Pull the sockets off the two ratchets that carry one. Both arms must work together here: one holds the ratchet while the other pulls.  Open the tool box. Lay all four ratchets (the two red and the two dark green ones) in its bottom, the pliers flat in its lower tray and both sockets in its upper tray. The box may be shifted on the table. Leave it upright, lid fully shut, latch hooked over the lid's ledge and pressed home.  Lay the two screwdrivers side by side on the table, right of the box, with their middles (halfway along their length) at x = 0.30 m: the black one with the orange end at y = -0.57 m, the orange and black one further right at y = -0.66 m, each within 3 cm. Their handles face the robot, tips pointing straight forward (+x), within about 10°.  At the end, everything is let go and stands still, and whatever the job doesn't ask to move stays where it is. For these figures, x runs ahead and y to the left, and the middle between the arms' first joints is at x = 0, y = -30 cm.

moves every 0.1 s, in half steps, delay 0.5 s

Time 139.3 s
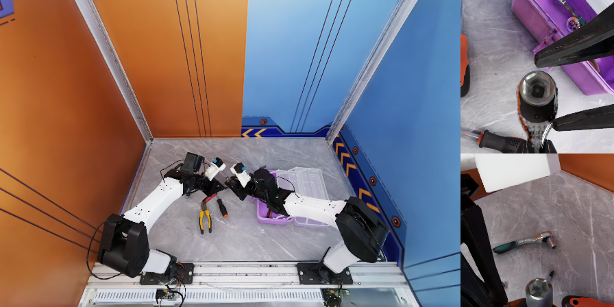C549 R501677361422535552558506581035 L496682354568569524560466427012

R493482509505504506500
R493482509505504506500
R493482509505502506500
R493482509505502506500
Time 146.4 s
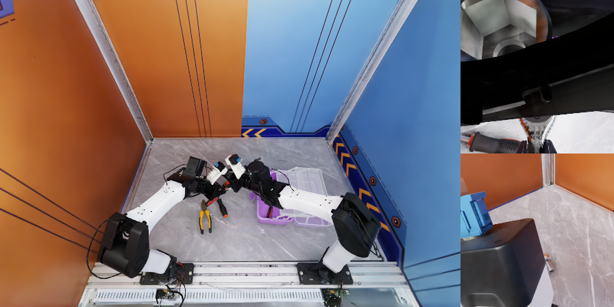C549 R496669366422531555559506580015 L497686352569569522558465427012

R504506500 L496498506
R504506500 L496498506
R532490482 L496498506
R559472463 L496498506
R596476458493506489490 L496498506
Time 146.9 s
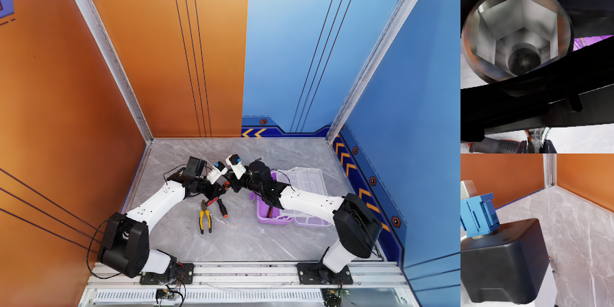C549 R496668365422531554558506581015 L497686352569568523558465427012

R615496465484510481490 L496498506
R636550481469516465490 L522494520502488506490
R647610488452518448490 L550490532501478510490
R652648486441518439490 L575484546503472514490
R656654481435516437490 L585468561509466513490
R659642471435514439490 L582460573513460511490
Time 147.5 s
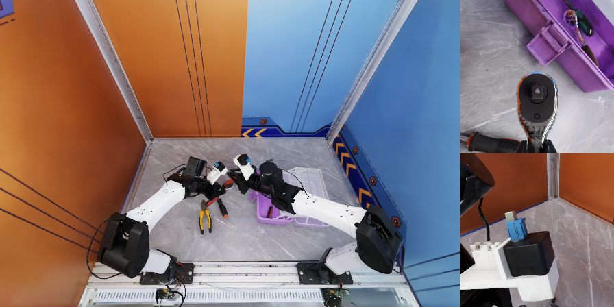C549 R504656359420523555557505582015 L497686352569569522558465427011

R659624465435512441490 L578462575513456511490
R658604461438512445490 L578464573511456511490
R656592454438510449490 L577466570511456513490
R657592446438510451490 L573468566509456513490
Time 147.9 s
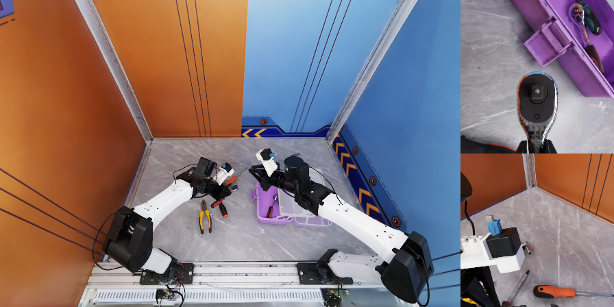C549 R526654359428536560566505575015 L505688352562575522565466432011

R655590442436508453490 L569470560507456515490
R653594440431508454490 L568474556507456517490
R651594438429506456490 L566476553507456517490
R646592436429506458490 L561490543505456518490
